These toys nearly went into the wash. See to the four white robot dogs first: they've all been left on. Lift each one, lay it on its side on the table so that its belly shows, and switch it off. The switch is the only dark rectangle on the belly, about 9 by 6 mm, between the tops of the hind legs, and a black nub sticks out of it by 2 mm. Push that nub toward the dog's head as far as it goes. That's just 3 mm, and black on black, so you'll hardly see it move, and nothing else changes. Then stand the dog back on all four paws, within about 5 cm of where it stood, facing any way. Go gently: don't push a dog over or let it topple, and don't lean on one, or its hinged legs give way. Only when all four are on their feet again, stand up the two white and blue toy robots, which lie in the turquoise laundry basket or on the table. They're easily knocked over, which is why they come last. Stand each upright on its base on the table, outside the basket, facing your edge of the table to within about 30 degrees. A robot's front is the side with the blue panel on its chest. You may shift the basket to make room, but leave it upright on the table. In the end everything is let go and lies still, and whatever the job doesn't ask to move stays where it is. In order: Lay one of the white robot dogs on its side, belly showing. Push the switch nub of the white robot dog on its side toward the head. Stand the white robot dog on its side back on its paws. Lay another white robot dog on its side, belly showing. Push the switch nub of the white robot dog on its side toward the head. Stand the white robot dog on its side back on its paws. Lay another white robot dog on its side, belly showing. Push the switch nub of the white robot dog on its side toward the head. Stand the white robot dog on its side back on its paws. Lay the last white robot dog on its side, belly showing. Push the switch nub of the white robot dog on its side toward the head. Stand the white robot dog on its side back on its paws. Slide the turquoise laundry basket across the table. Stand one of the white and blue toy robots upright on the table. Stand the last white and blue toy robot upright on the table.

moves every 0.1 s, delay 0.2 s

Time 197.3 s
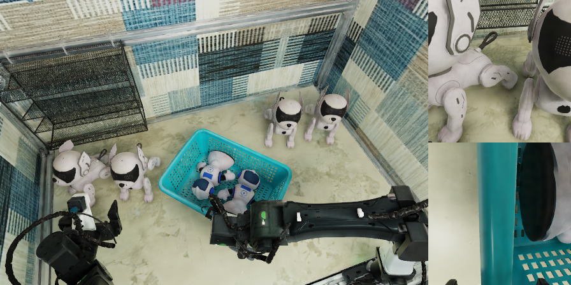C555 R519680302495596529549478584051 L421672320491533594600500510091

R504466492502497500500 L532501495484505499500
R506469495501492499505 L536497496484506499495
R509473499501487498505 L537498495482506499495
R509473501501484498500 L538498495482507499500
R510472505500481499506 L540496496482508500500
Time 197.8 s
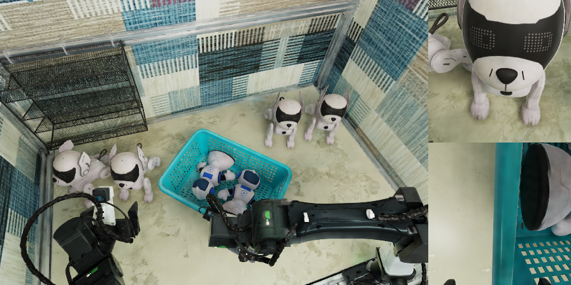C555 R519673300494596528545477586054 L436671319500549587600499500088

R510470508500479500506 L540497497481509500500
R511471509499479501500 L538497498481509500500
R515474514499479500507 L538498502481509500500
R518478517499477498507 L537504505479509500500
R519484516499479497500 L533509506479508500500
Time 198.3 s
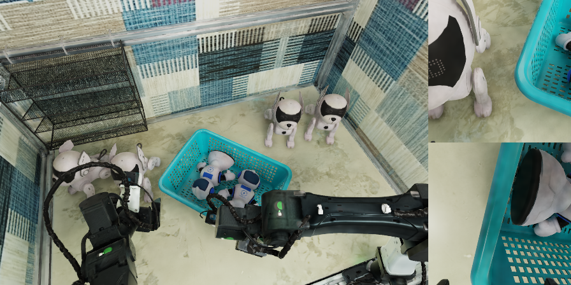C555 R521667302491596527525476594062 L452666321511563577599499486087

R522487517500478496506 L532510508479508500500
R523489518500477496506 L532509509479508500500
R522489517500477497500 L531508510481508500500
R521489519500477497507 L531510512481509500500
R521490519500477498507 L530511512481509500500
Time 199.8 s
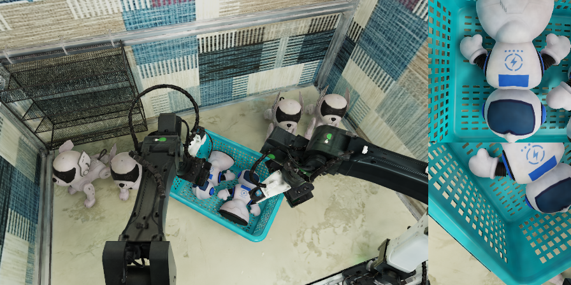C555 R544662330491598519454479586085 L485671343529591529588486454087

R520494517501479500500 L502506491494502501500
R519495515501479500500 L502506492495502501500
R518495514500481500500 L502505493495501500500
R517495514501483500500 L501504495497501500500
R513495509501484501500 L500501498
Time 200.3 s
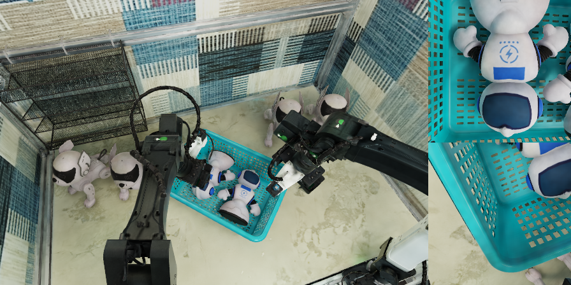C555 R552662338490598516435482574085 L485672341529592525587485454087

R511495507500486501500
R509495505500488501500
R508495504500490501500
R507495503500491501500
R506495503500492502500
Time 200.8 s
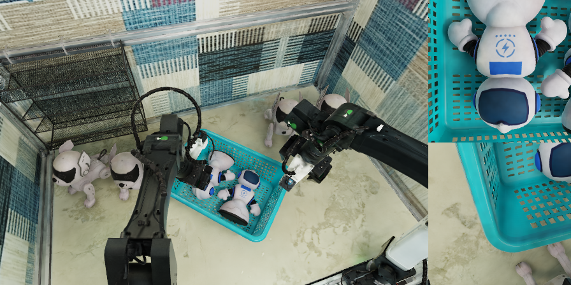C555 R557662343490598515425483564085 L485672340529593522587484453087

R507495503500493501500
R506495503500493501500
R504495501500494502500
R502495499500496502500
R501495498499497502500
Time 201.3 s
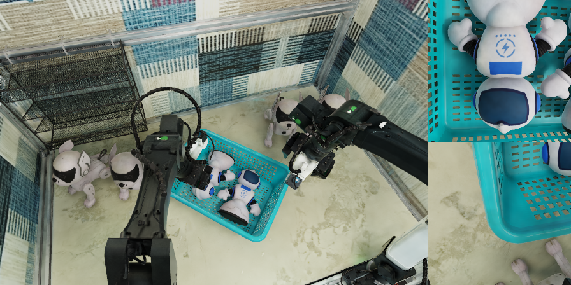C555 R560662345490598515421483559085 L485673340529593522587484453087

R500495498499498502500
R500495498
R500494498
R500495498
R500495498
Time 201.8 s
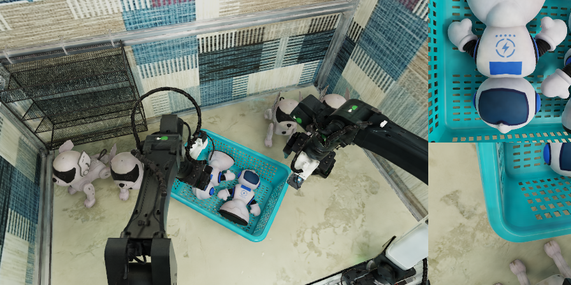C555 R560662346489598514420483557085 L485673340529593522587484453087

R501496498
R501496499
R501497499
R501497500
hold
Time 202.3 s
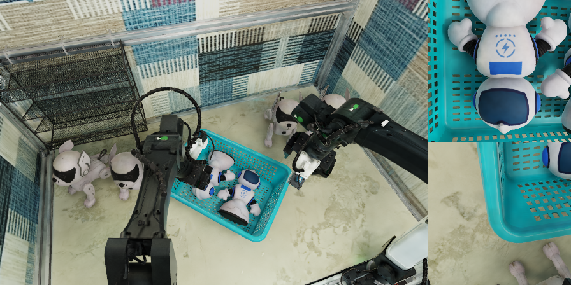C555 R560662345488598513419483557085 L485673340529593522587484453087

hold
hold
hold
L505514504498499495494
L510527509496499490494
L510526508496499490500
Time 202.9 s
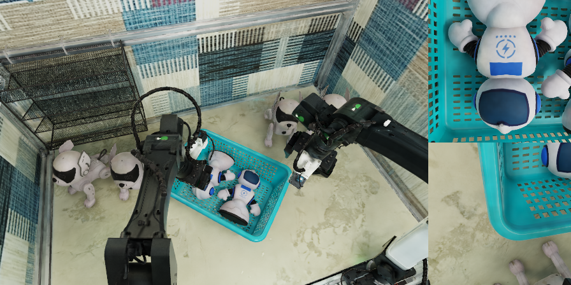C555 R560661345488598513420482557085 L485673340529593523587484453085

L510532508496498491500
L510533509497497492500
L512538508497497493500
L515543505496497495500
L515538501496498497500
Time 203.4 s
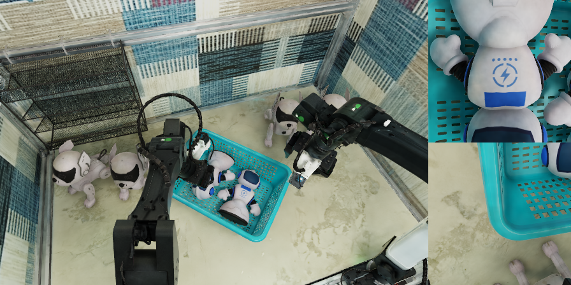C555 R560661345488598513420482557085 L489683345538590520585475453081

L515529499498499498500
L513519499
L509516498
L505513498498499498500
L504511496497499499500
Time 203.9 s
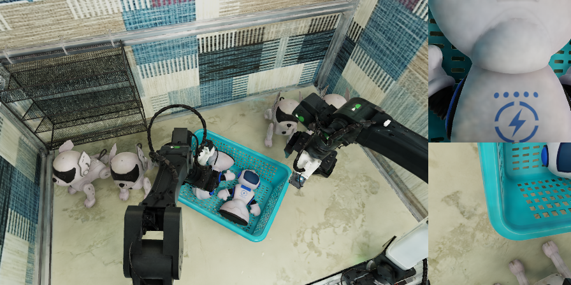C555 R560661345488598513420482557085 L493694347539590519585473455081

L504509494496499499500
L503507494497499499500
L503506494497499499500
L503506494497499499500
L503506493497499499487
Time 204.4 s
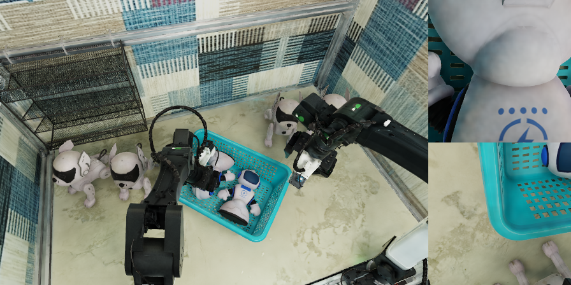C555 R560661345488598513420482557085 L494696347540590519585472455081

L502506494497499499487
L501504496498500500460
L500503497499500500460
L500488497499500500460
L500472497499500500460
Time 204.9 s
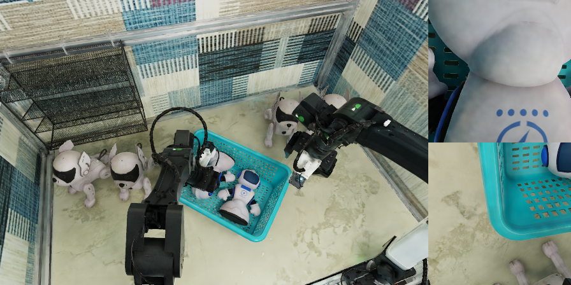C555 R560661345488598513420482557085 L495697347540590518585471456074

L499472497
L499473500
L500475505504500500490
L500476508505500500490
L500476509506500500490
